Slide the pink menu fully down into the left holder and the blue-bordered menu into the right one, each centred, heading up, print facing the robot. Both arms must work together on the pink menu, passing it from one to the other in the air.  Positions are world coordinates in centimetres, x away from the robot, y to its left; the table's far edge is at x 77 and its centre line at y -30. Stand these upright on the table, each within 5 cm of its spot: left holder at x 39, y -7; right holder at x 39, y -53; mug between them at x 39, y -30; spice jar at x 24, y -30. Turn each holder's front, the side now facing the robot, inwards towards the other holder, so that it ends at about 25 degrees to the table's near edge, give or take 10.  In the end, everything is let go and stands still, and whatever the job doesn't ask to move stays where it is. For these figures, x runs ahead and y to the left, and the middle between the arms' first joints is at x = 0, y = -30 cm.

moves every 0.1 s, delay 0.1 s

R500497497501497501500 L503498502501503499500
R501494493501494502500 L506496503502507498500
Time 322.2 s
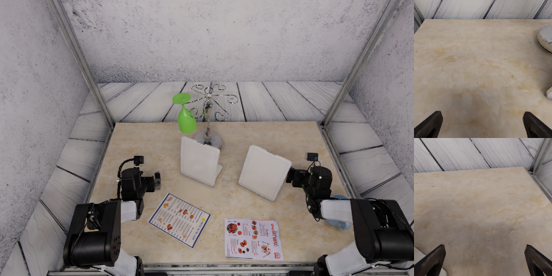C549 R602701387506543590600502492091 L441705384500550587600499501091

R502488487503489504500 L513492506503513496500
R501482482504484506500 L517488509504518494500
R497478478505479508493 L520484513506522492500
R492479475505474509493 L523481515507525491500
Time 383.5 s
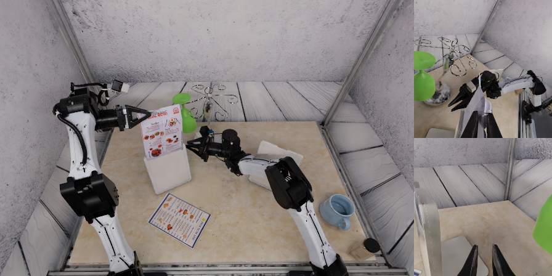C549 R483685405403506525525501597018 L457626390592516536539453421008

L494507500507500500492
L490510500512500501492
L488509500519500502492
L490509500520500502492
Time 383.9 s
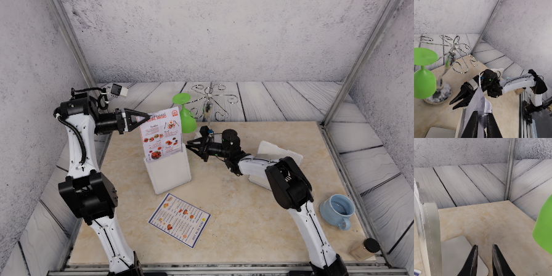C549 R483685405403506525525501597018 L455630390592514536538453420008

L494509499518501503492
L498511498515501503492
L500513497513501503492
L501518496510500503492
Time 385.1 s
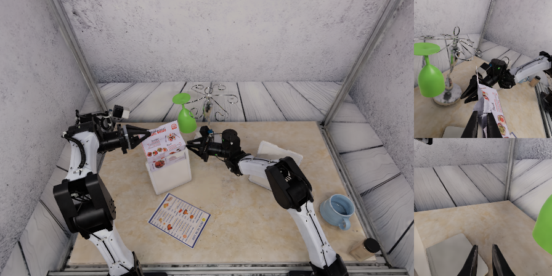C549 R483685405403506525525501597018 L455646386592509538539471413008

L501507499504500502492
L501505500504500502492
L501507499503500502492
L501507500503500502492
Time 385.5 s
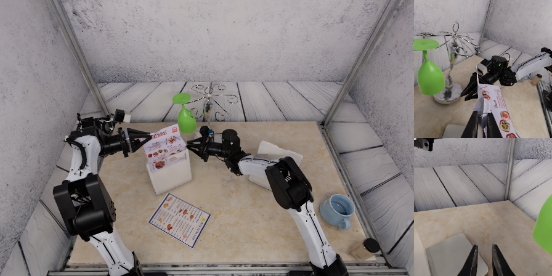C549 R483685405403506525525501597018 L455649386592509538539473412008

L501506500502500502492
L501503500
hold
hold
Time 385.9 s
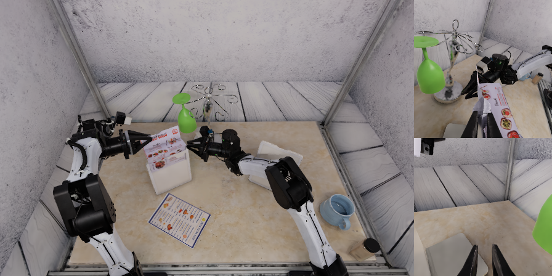C549 R483685405403506525525501597018 L455651386592509538539474412008

hold
hold
hold
hold
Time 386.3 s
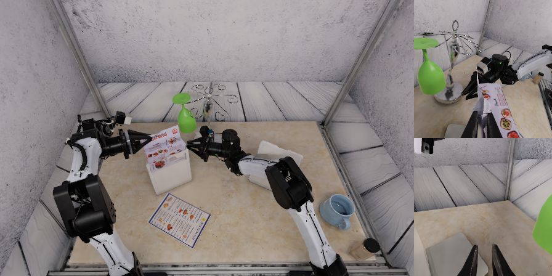C549 R483685405403506525525501597018 L455650386592509539540475412008

hold
hold
hold
hold
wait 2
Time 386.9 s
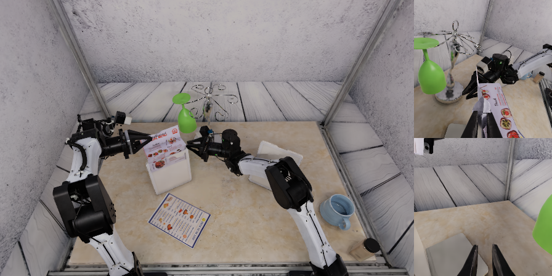C549 R483685405403506525525501597018 L455651386592510539540475412008

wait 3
L499495502
L498491503
L498486504499499499492
L497483506
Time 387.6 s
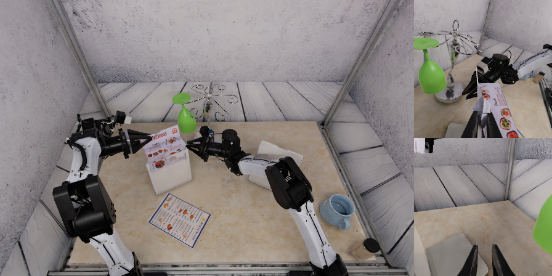C549 R483685405403506525525501597018 L455650386592510539540475412008

L497484506
L497480507499500499492
L497480507
L497485507497500498492
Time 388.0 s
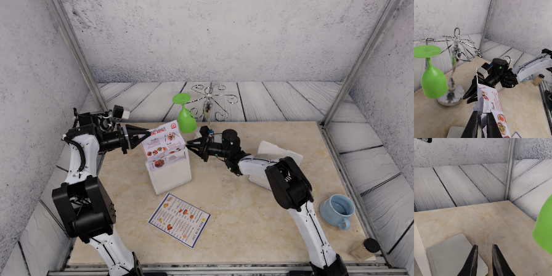C549 R483685405403506525525501597018 L454644387591510539541476412008

L496491508495500497492
L496493509494500497492
L495491511494500497492
L495489510494500496492
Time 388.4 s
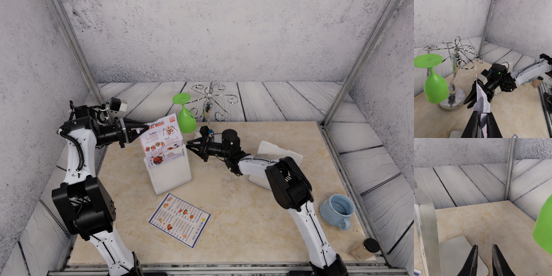C549 R483685405403506525525501597018 L454638388591510540541476412008

L495490510493500496492
L495489509493500496492
L495489509493500496492
L495490509493500496492
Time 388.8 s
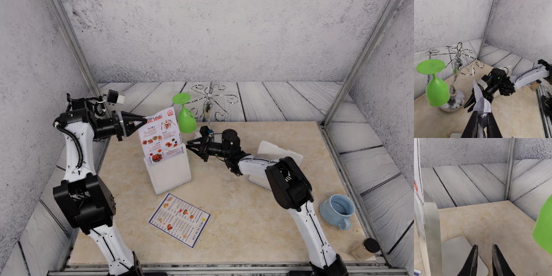C549 R483685405403506525525501597018 L453632390591510539541473413008

L496496507494500496492
L497502506495500497492
L497506505495500497492
L497506506497500498492
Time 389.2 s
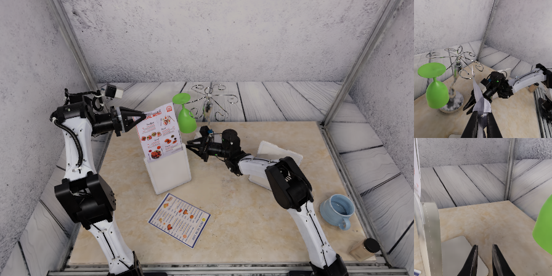C549 R483685405403506525525501597018 L453629391591510539540470413008

L496506506497500498492
L496506507
L497505505
L498503503
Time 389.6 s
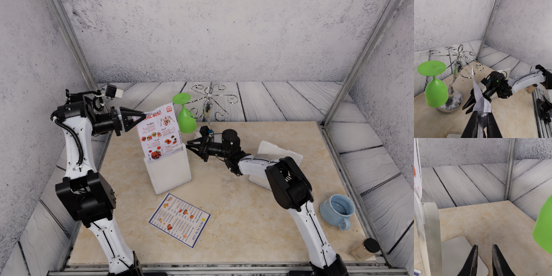C549 R483685405403506525525501597018 L452630392592510539540467414008

hold
L499497499
L499498500
hold
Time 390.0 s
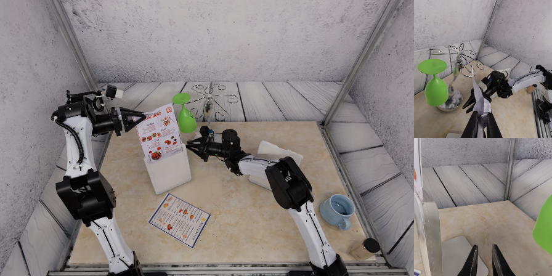C549 R483685405403506525525501597018 L452631392592510539540467415008

hold
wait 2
L501504499
L501507498501500500492
L501511497
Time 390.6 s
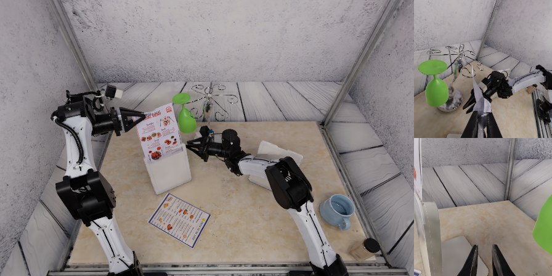C549 R483685405403506525525501597018 L452631392592509539540466415008

L502511495
L503505493505500502492
L504501491506500502492
L505501490507500503492
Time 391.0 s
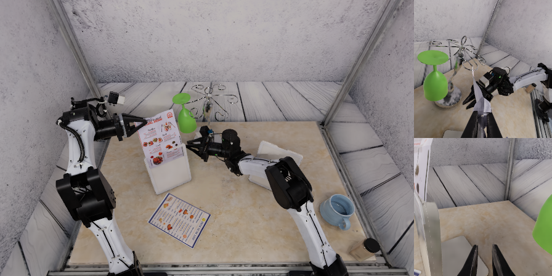C549 R483685405403506525525501597018 L452638393592509538539463416008

L505503489506500503492
L504501491505500502492
L504501492505500502492
L504501493505500502492
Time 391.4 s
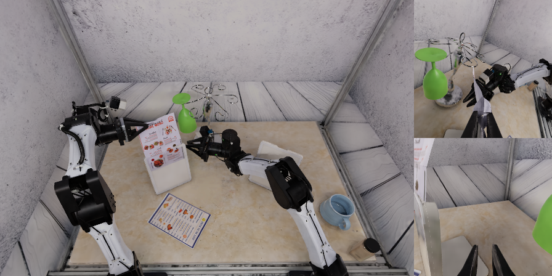C549 R483685405403506525525501597018 L452641391592509539539466414008

L505502492504500502492
L504498492504500502492
L504497492504500502492
L504498492504500502492
